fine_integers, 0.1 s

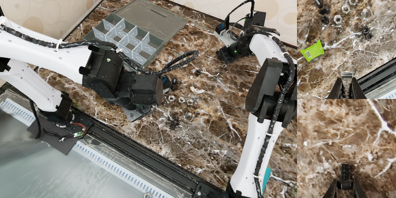R 536 -105 24, 30 36 -88, 87 -49 9, 24. L 127 50 124, 29 -16 -94, -56 -83 -3, 15. Camera -93 -93 696, 40 22 -89, 48 -88 0
53591,-10478,2350,-24868,-14902,-6854,2362,12682,5010,12420,28918,-8986,5140,1539

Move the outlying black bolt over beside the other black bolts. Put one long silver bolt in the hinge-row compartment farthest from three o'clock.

52982,-9370,10485,-24420,-15410,-7199,1044,17672,11293,14339,28409,-12723,4052,904
